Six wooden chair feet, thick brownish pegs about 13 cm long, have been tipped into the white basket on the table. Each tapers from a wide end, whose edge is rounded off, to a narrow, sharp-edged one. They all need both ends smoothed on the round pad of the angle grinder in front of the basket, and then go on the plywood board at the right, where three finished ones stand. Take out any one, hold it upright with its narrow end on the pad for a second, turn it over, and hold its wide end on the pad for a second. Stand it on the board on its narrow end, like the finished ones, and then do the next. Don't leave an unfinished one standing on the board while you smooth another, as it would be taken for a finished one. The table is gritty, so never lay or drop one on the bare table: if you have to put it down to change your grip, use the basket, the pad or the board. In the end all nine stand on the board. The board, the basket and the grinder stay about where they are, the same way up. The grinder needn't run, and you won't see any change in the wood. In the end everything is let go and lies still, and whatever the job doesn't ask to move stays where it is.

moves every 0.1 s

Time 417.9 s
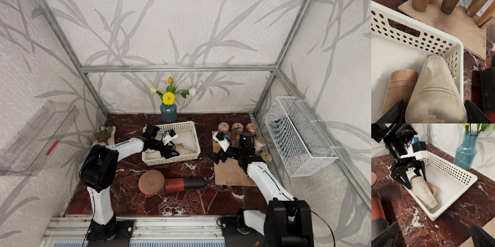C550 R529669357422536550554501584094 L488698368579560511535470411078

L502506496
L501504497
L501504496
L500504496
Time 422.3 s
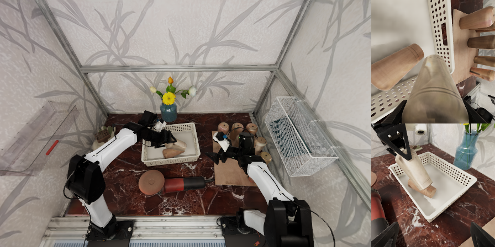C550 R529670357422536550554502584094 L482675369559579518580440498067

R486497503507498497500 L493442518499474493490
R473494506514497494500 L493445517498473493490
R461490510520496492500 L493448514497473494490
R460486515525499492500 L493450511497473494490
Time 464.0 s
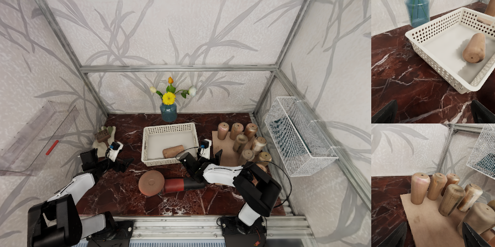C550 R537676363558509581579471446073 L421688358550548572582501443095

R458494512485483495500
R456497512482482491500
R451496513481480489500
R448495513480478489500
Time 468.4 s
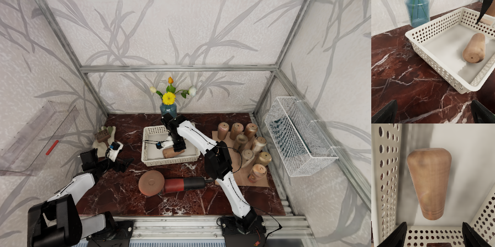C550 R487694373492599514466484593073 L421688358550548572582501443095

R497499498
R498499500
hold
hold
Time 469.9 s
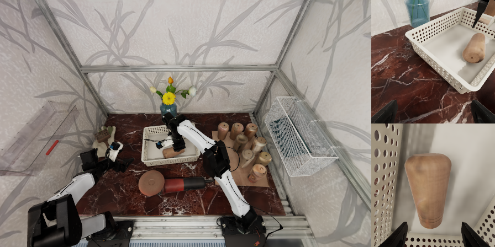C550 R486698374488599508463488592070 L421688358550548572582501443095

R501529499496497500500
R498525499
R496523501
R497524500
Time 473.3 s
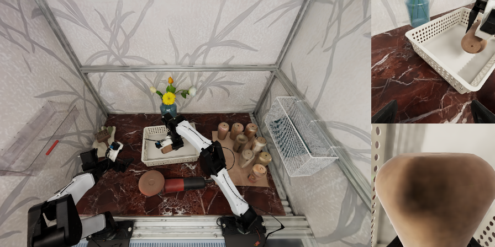C550 R482700378485598508461486591057 L421688358550548572582501443095

R503450489491502514490
R500456483488501519490
R494450480489500523490
R484441475491497528490
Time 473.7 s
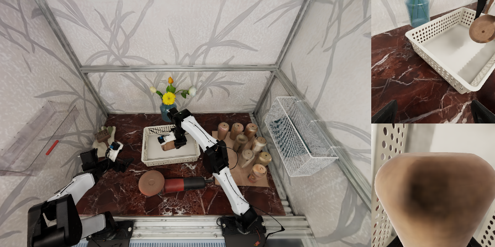C550 R485694375474596496466495594058 L421688358550548572582501443095

R476431470492495531490
R470428467493493533490
R467433465494491534490
R467442460492490532490
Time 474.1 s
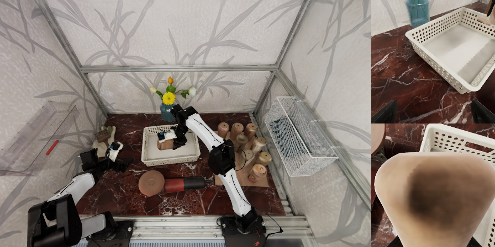C550 R480682366453587484463497593058 L421688358550548572582501443095

R467447459491489532490
R465448460491488532490
R465448459491487533490
R465447456491486533490
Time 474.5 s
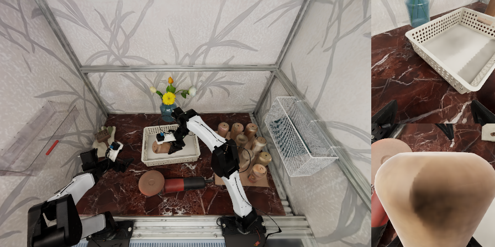C550 R474678356438572470457501590058 L421688358550548572582501443095

R467446454490486533490
R468445453489486532490
R471445453488486532490
R474447452487486532490
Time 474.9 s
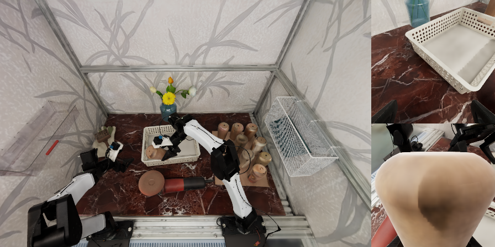C550 R467673344430554454447503585058 L421688358550548572582501443095

R477449451485487531490
R482453453485488530490
R486455458487489528490
R490457464489491526490
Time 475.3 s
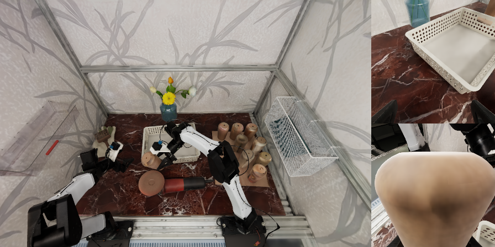C550 R462672332428534440438508578058 L421688358550548572582501443095

R493457476493494522490
R496461481494495520490
R496464485495496519490
R497469484495496518490
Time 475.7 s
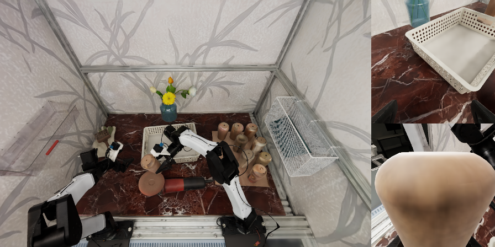C550 R462672328427524436435507576058 L421688358550548572582501443095

R497472484495497516490
R497470486496497515490
R497468488496497515490
R496467489496497515490
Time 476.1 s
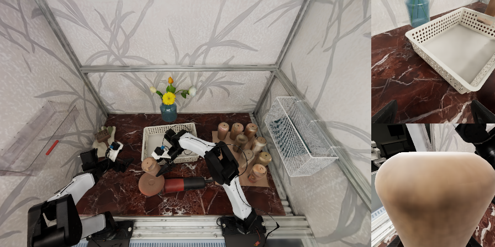C550 R461674325427519434434507575058 L421688358550548572582501443095

R497469489496497514490
R498471489496497513490
R498469491497498512490
R498470493497498511490
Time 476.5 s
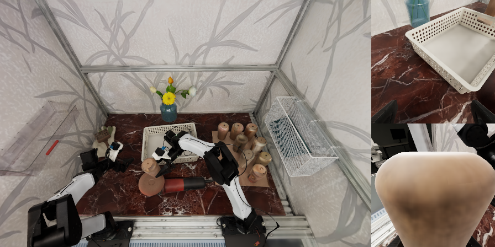C550 R461674324427515433433505574058 L421688358550548572582501443095

R498470493497498510490
R498468494498498510490
R498468494498498510490
R498469495498499509490
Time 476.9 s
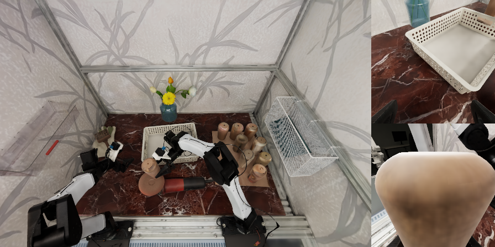C550 R461672323428512432432504573058 L421688358550548572582501443095

R499474496499499507490
R500481498499500505490
R500491500
hold
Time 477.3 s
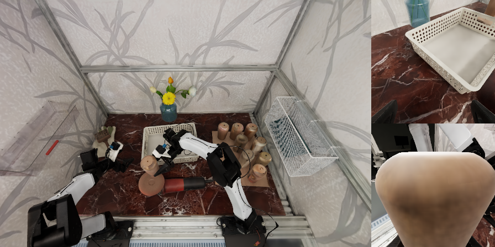C550 R461665322427507432432499573058 L421688358550548572582501443095

R499505501
R500506501
R500506500
R501506500
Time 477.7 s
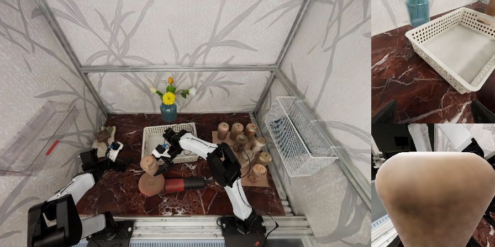C550 R461666323427507432432500573058 L421688358550548572582501443095

R500505500
R500503500
R500503500
R500503500
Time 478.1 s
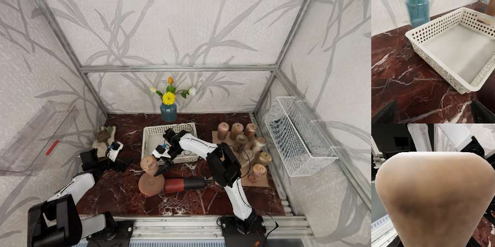C550 R461666323427507432432501573058 L421688358550548572582501443095

hold
hold
R500514501
R501524501
R501530501
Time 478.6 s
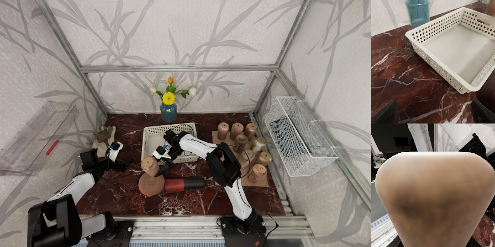C550 R461668322427507432432502573058 L421688358550548572582501443095

R500529502
R498529503
R498528503
R498526503
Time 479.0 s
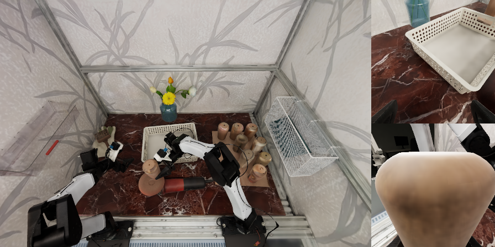C550 R461674322427507432432501573058 L421688358550548572582501443095

R499523503
R499521503
R499521503
R499520503
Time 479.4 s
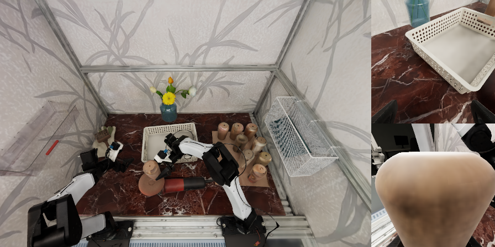C550 R461677322427507432432501573058 L421688358550548572582501443095

R500520502
R500520502
R500517502
R499515502
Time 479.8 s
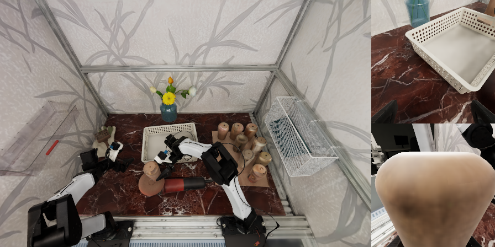C550 R461679322427507432432501573058 L421688358550548572582501443095

R500514502
R500513502
R500513502
R500513501
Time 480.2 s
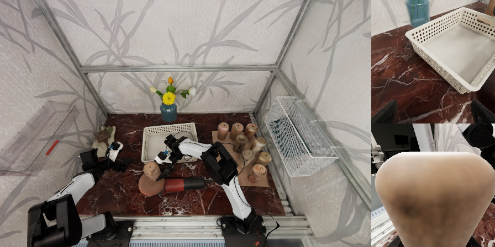C550 R461679322427507432432500573058 L421688358550548572582501443095

R500511501
R500510501
R500510501
R500510501
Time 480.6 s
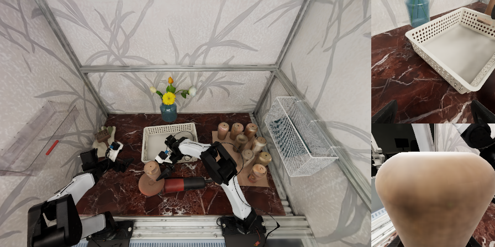C550 R461679323427504432432501573058 L421688358550548572582501443095

R500509501502500498490
R500509500503500497490
R499509500503500497490
R499509500503500496490
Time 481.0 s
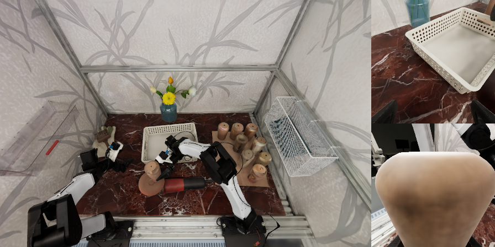C550 R461679323427503432432500573058 L421688358550548572582501443095

R499508500502500496490
R499508500502500496490
R499508500502500497490
R499508500502500497490
R499507500502500497490
R500507500502500497490
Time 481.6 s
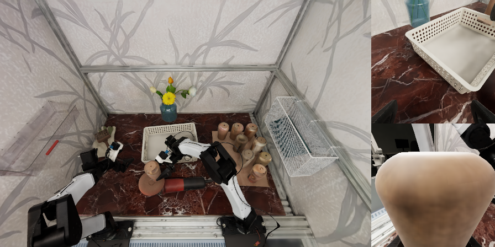C550 R461679323427504432432501573058 L421688358550548572582501443095

R500507500502500498490
R500507500
R500507499
R500507499
R500507499
R500507499
R500507500
R500485500
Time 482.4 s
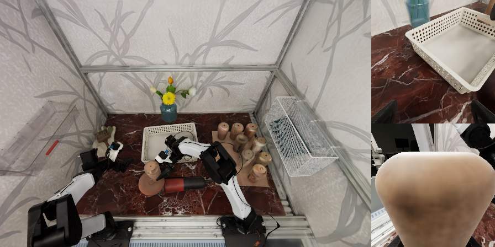C550 R461679323427505432432501573058 L421688358550548572582501443095

R501462501
R501440500
R502420498
R503422496494500507490
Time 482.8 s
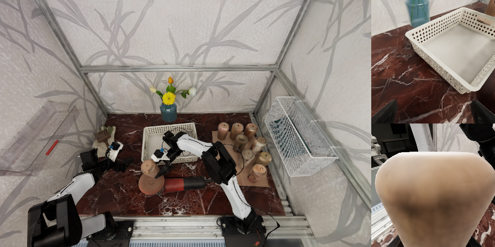C550 R460676325428519433432502573058 L421688358550548572582501443095

R505429493492500510490
R506416491491500511490
R505419491491500512490
R503420492492500515490
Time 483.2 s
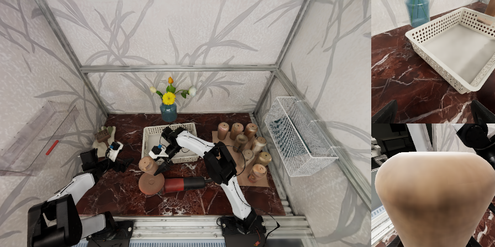C550 R459671326429522433432504573058 L421688358550548572582501443095

R505408489491500515490
R505415489490500514490
R505418490491500515490
R507428488491499515490
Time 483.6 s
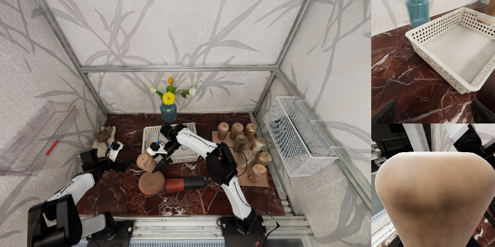C550 R459664326429522434433505574058 L421688358550548572582501443095

R507435488474503499490
R506437489457507483490
R506442490444510470490
R505444490437512464490
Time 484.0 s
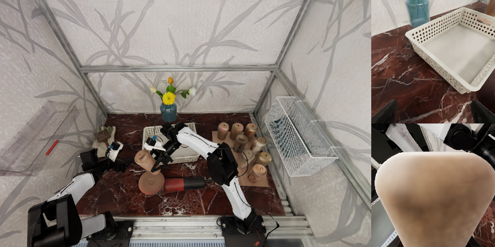C550 R459661325428522434447545572058 L421688358550548572582501443095

R504445491434512461490
R504447492432513459490
R504448491432513459490
R503449493432513458490
